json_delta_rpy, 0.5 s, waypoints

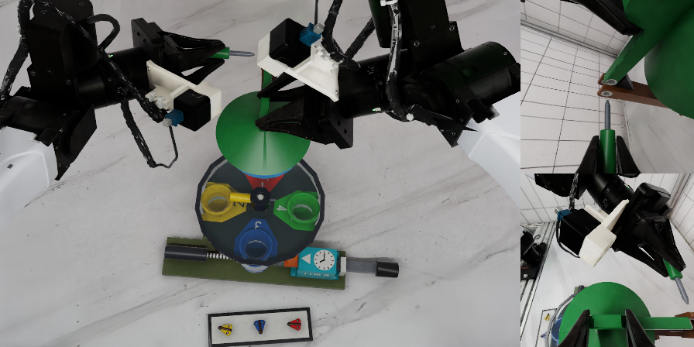R 319 -5 293, 8 87 -49, 100 -9 -1, 32. L 409 63 272, 43 -87 -25, -43 4 -90, 13. Camera -10 16 853, 41 -1 -91, -1 -100 1

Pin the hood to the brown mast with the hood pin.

{"right": {"position": {"x": 8.9, "y": -1.7, "z": -1.7}, "rotation": {"roll": -0.8, "pitch": 0.3, "yaw": -0.6}, "grip": 0.00}, "left": {"position": {"x": 0.0, "y": 1.0, "z": 0.4}, "rotation": {"roll": -0.2, "pitch": 0.6, "yaw": 0.1}, "grip": 0.00}}
